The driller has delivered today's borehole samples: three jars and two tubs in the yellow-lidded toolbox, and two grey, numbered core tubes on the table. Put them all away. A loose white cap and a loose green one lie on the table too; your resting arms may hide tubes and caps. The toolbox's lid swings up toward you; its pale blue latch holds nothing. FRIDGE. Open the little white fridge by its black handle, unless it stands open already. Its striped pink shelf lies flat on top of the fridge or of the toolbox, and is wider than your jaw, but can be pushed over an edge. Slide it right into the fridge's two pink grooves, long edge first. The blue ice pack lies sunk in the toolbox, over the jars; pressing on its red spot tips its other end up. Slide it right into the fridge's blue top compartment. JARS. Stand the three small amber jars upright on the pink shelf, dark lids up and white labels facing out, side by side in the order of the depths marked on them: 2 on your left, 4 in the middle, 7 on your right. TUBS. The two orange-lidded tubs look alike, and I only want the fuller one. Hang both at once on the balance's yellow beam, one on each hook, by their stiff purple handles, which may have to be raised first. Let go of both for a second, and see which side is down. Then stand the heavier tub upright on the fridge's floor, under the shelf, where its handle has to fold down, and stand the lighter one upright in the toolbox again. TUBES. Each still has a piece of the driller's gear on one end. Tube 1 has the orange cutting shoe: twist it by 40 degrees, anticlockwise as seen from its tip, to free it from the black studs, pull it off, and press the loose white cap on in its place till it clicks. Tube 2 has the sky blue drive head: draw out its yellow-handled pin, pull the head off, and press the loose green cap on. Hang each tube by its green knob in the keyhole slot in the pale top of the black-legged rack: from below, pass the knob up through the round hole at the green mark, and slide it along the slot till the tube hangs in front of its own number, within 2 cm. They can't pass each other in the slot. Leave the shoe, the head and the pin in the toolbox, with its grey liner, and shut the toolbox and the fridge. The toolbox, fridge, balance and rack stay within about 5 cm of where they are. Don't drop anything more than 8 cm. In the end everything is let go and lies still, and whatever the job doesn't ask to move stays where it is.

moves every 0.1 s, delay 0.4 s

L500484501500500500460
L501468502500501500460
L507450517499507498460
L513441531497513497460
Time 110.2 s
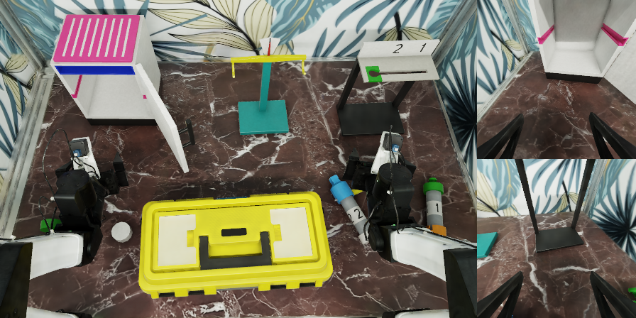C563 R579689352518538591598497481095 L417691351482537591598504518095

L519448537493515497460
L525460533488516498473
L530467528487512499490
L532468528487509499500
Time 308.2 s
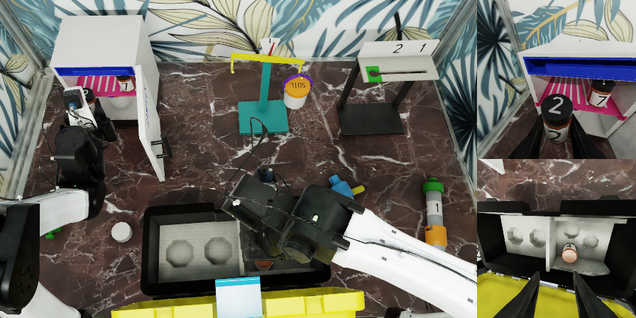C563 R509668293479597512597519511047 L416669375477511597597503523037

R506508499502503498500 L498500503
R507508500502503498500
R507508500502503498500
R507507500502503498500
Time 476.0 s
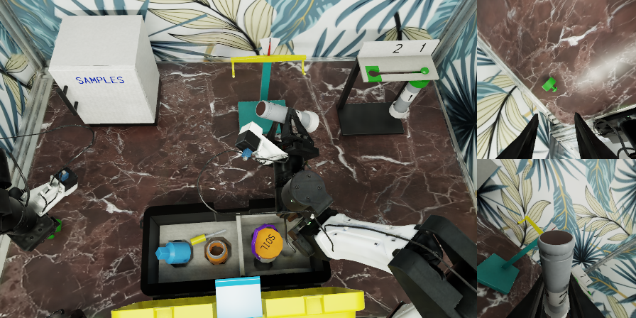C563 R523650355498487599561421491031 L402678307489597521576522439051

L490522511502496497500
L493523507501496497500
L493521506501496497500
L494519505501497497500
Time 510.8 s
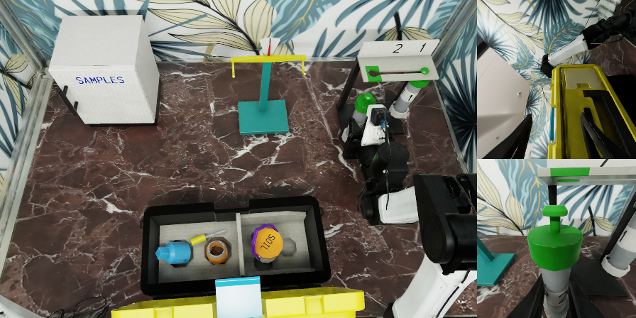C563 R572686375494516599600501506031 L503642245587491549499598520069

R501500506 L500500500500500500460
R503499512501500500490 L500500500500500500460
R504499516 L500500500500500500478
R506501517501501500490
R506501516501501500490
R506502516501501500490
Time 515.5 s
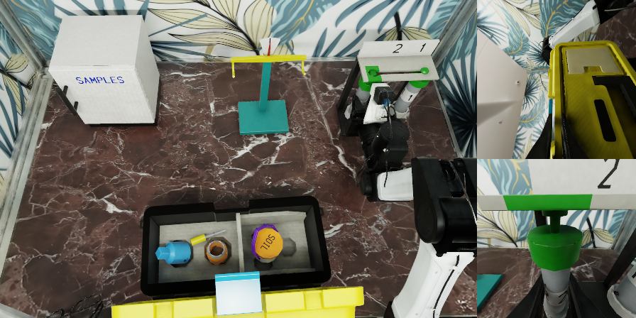C563 R574681388495508600600501505031 L502639258578489562499598518012

R500487500504500500490
R500487500504500500490
R501488500504501500490
R501493500503501500490
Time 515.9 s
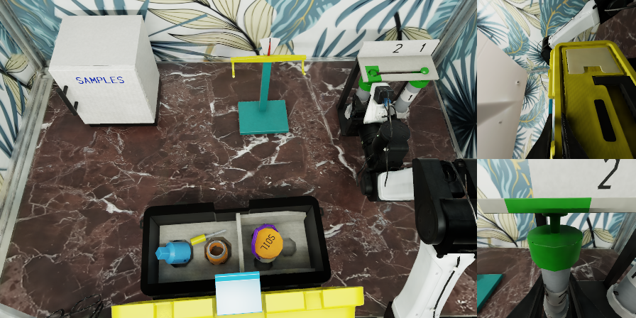C563 R574681388495508600600501505031 L502639258578489562499598518012

R500505500
R501504500
R501504500
R501504500
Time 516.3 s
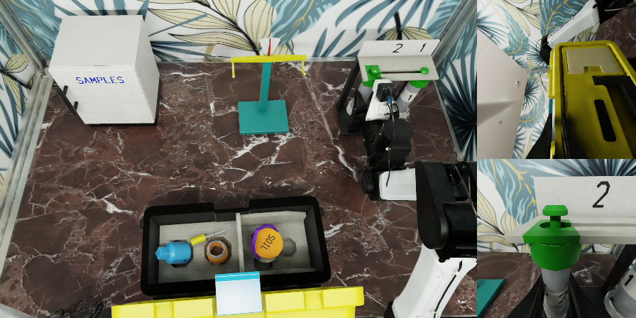C563 R574677388495505600600500505031 L502639258578489562499598518012

R501504500
R501504500
R501504500
R500504500
R500504500
R500504500
R500503500
R500503500
R505504500
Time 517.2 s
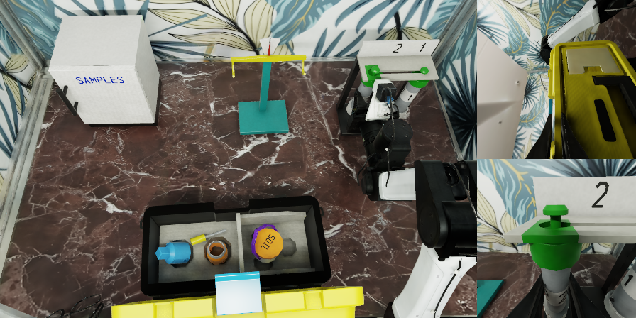C563 R574677388495504600600500505031 L502639258578489562499598518012

R511504501499502500490
R516504502499503500490
R519505502499504500490
R525504502498505500490
R527504502498505500490
R524505502498505500490
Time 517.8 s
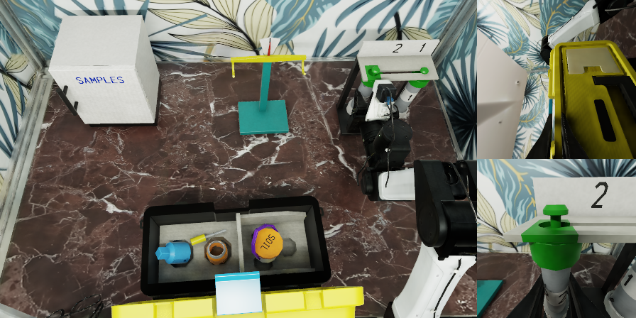C563 R575677388496503600600500504031 L502639258578489562499598518012

R527504503498506501490
R528504503498507501490
R525505503498506501490
R520504503498504501490
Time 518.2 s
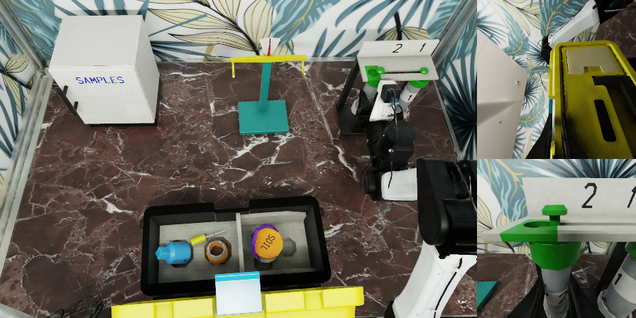C563 R578677388497502600600499503031 L502639258578489562499598518012

R520504502498504501490
R518504502498504501490
R514505502498503501490
R512504502498503501490
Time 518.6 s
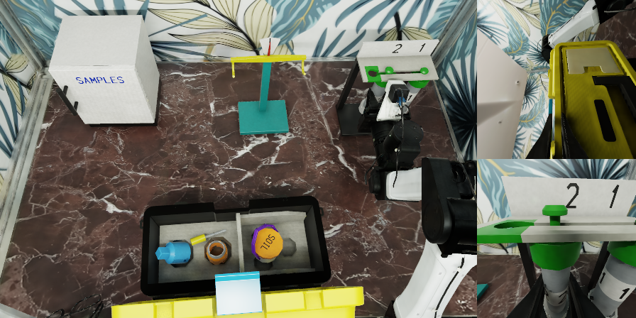C563 R583677389501502600600499499031 L502639258578489562499598518012

R512507502497503501490
R512509501497503501490
R512509501497503501490
R512508501497503501490
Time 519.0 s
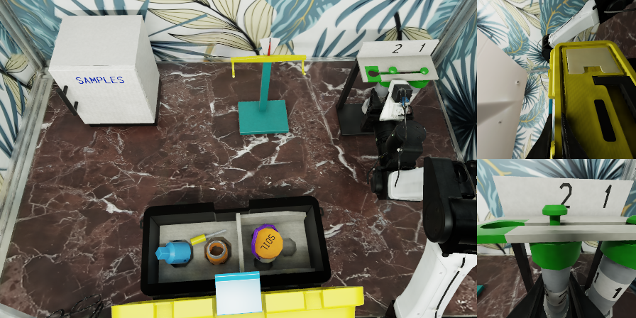C563 R584677389502502600600499498031 L502639258578489562499598518012

R512508501496503501490
R512509501496503501490
R511508501496502501490
R508508501497502501490
R502508501497500501490
R497508501497499501490
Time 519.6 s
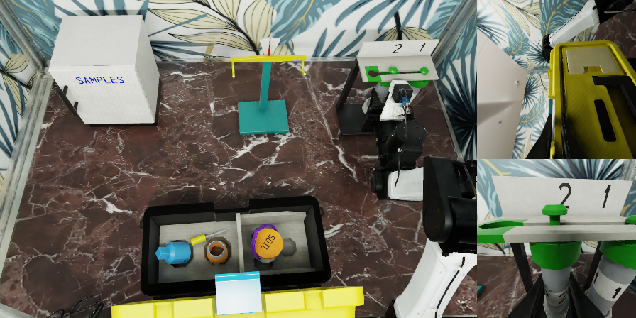C563 R585677389503502600600499497031 L502639258578489562499598518012

R495508500497498501490
R494508500497498501490
R494507500497498501490
R495507500497498501490
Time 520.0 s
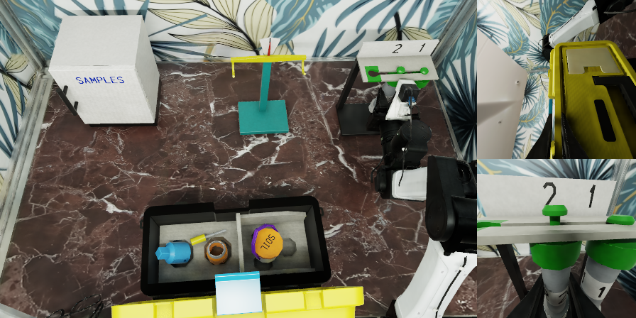C563 R589677389507502600600499493031 L502639258578489562499598518012

R495506500498498500490
R496504500
R496502500
R497500500
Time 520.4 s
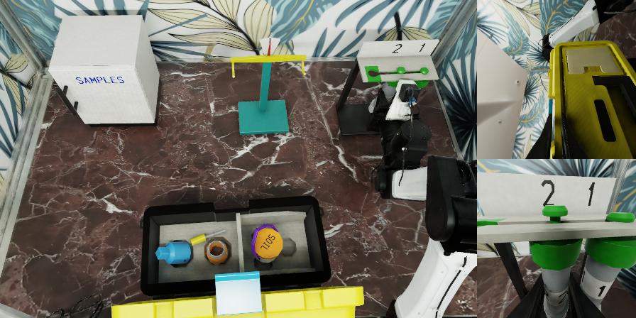C563 R589677389507503600600500493031 L502639258577489562499598518012

hold
hold
hold
hold
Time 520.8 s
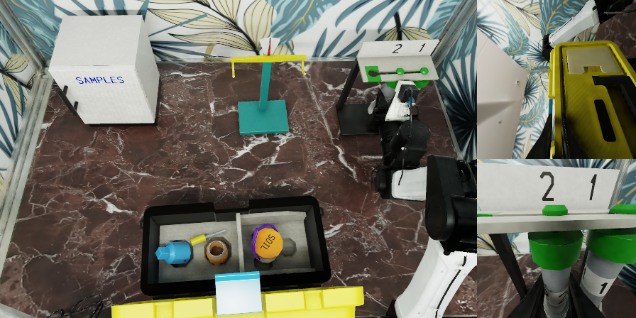C563 R589679389507504600600500493031 L502639258577489562499598518012

hold
R500500500500500500514 L504516499498503506490
R500500500500500500514 L507531497496505511490
R500500500500500500511 L507533496496505512490
L505542498492506515490
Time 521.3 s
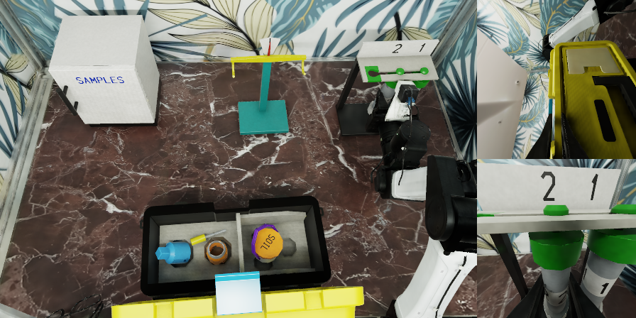C563 R589679389506504600600500494031 L502639258577489562499598518012

L503549501488507518490
L502548504483508517490
L502549503480510517490
R500501489498500500500 L501545502478511515490
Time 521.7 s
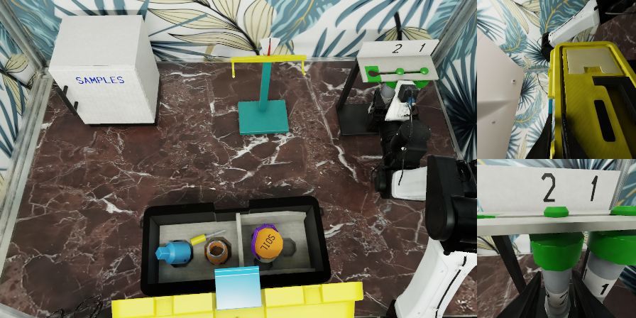C563 R589678389506504600600500494044 L502639259578493563500599512012

R499501479497500500500 L502542500477513514490
R498501468496500500500 L503540498475514513490
R498496465497500500500 L505538495474516511490
R498492463498501500500 L506536492472518510490
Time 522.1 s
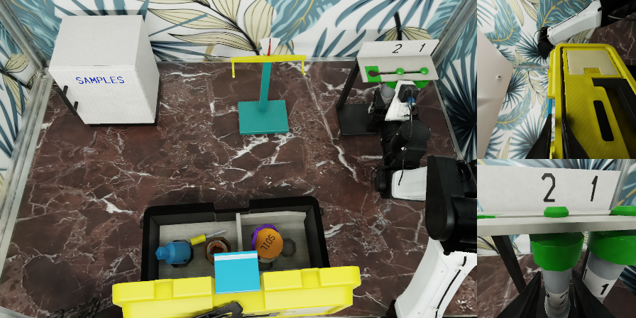C563 R589678389506504600600500494044 L501637265578502562502600494013

R498492462 L507533489471520508490
R497488459 L509531486469522507490
R498483458502501500500 L510529482468523506490
R499484469 L511529475474523506490
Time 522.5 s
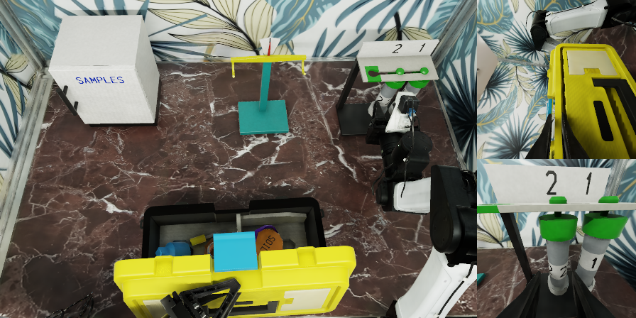C563 R588680380506509599600500494044 L500636272579513560503597475013

R499482470503501500500 L511525473474524504490
R500482468503501500500 L510521475473524502490
R500485469 L511519474474523502490
R501492481 L510517477473522501490
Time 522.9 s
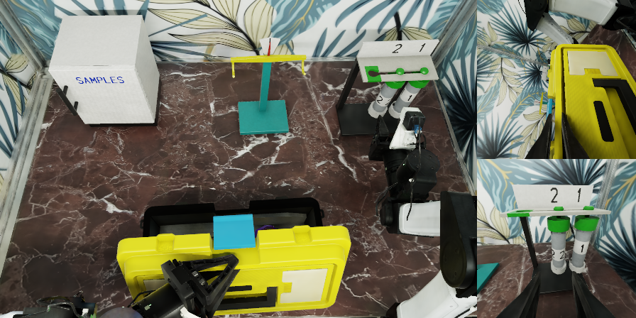C563 R586676368506509599600500494044 L500637280580523556505590457013

R502504491 L510514481472521500490
R503513495495501500500 L510514486470521498490
R503514495495501500500 L510512488469520497490
R503513495496501500500 L509512489470519496490
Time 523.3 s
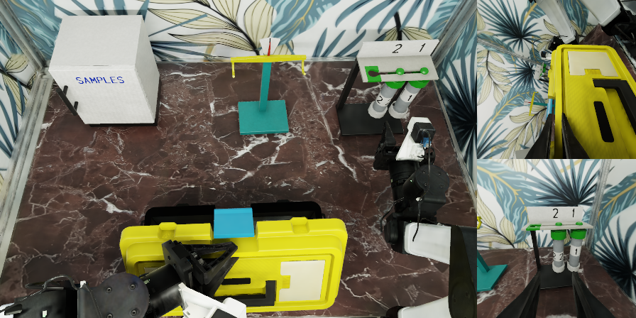C563 R586668360506502600600500494044 L499638285581529551506583444013

R503513495496501501500 L509512490470519496490
R502511496496501501500 L509512492470518495490
R501507498 L508511493470517495490
R501504499 L507511494471515494490
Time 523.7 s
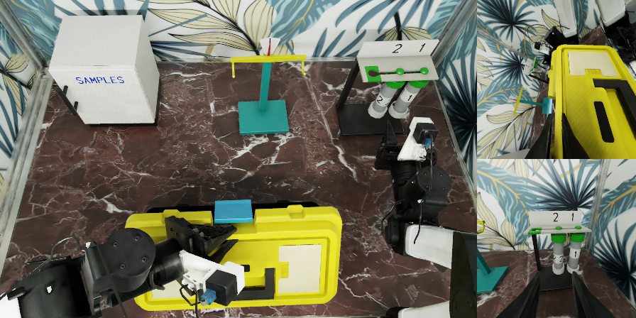C563 R586667359506501600600500494044 L499642293582538543507569428013

L506510495472514494490
L505511497473512493490
L504511499474511493490
L503510500477509494490
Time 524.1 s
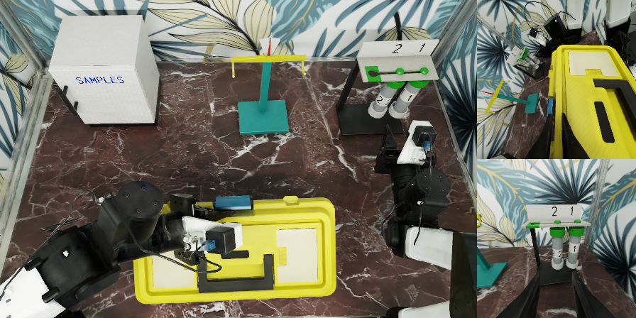C563 R586670358507505600600500493044 L499649301582546533508548413013

L503508500480508494490
L503500496487508494490
L502498497490507495490
L501497498492506496490
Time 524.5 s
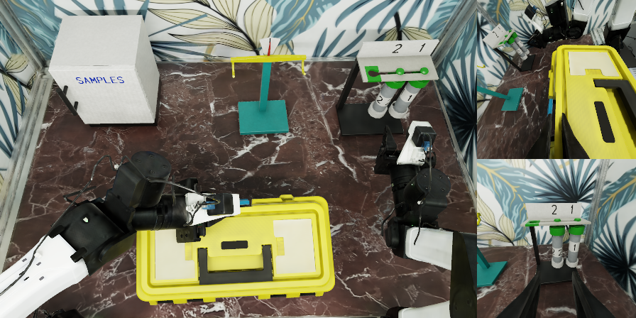C563 R586670358507505600600500493044 L498658308583552520509523403013

L501497500493505496490
L500496500495505497490
L500495501497504497490
L500494502498503497490
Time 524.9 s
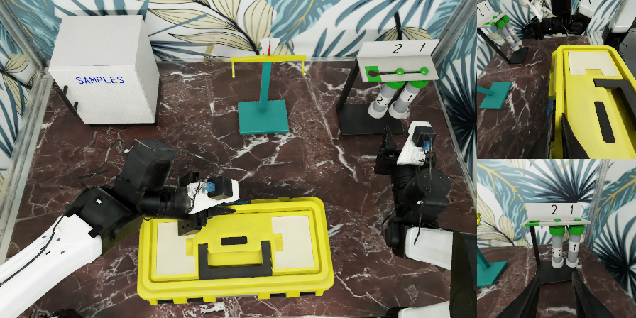C563 R586670358507505600600500493044 L498664310583554512509508401013

L499494503499503498490
L498495504
L498496506501502499490
L498497506
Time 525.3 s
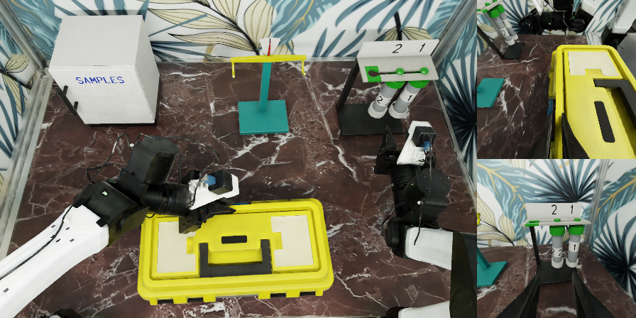C563 R586670358507505600600500493044 L498667311583555507509500400013

L498497506
L497497507502501499490
L497497506
L497497506
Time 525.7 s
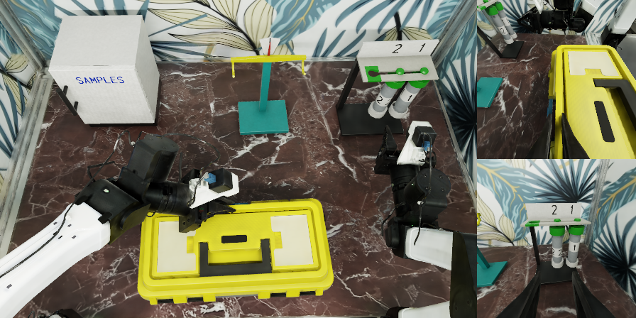C563 R586670358507505600600500493044 L498667311583555506508499400013

L497497506
L497497506
L498497506
L498497505503500500490
L498497504503500500490
L498497503503500500490
L499497503
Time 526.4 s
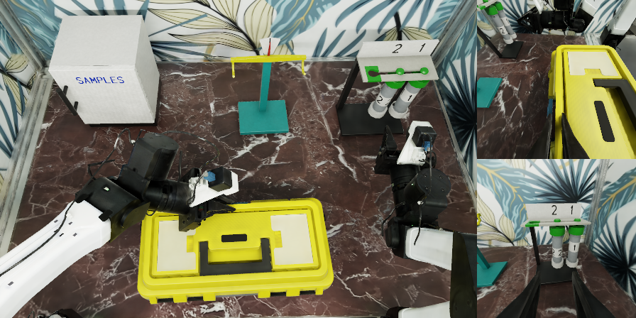C563 R586670358507505600600500493044 L498667312584554505508498400013

L499498502
L500497502
L501498501
L501498501
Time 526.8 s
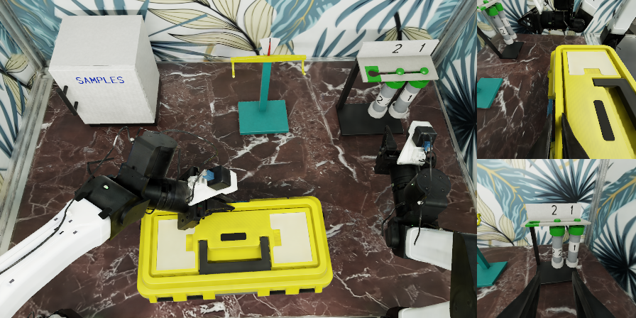C563 R586670358507505600600500493044 L498667312584554505507499400013

L501498501
L501497501
L501497501
L501497500
L501497501
L501497501
L501497501501500500518
L501497501501500500518
L501498500501500500514
L502503494
L502503494
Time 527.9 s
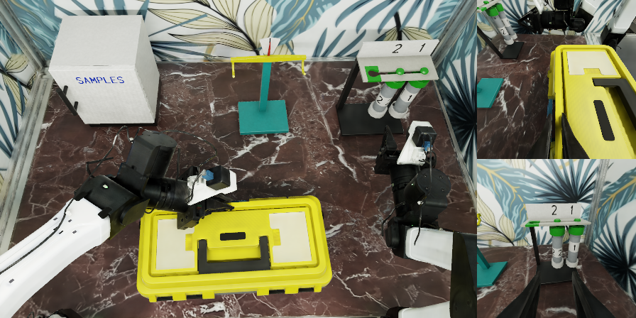C563 R586670358507505600600500493044 L497667313584555506507499400014

L502503494
L501503494
L501503495
L500490496503502498500
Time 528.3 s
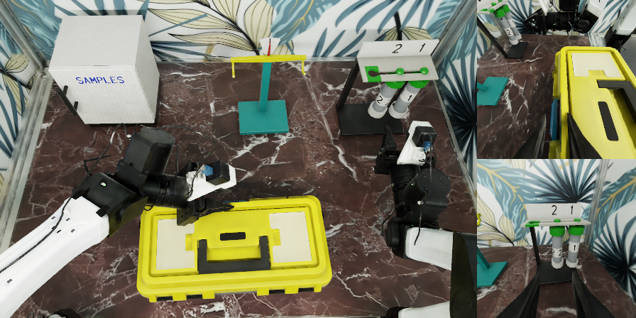C563 R586670358507505600600500493044 L497666315583555509510500401030

L499477496507502496500
L483462496505502497500
L467454496501502499500
L453451495495502502500
L446457488490503504500
L462480479487506504500
L481499474486507503500
